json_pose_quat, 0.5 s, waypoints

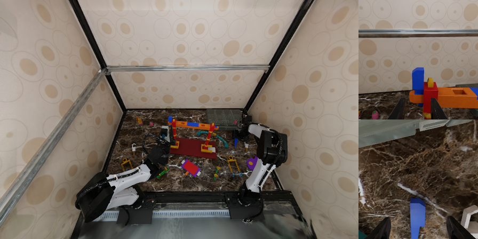R 399 -390 38, 25 -6 -97, -26 -97 -1, 65. L 309 121 308, 98 -14 16, -14 -99 -1, 28. Camera -126 71 897, 65 -2 -76, -2 -100 0
{"right": {"position": [0.399, -0.390, 0.038], "rotation": [0.014, 0.983, -0.130, 0.129], "gripper": 0.065}, "left": {"position": [0.309, 0.121, 0.308], "rotation": [0.054, 0.644, -0.049, 0.761], "gripper": 0.028}}

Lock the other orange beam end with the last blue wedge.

{"right": {"position": [0.410, -0.392, 0.023], "rotation": [0.013, 0.981, -0.130, 0.146], "gripper": 0.066}, "left": {"gripper": 0.029}}
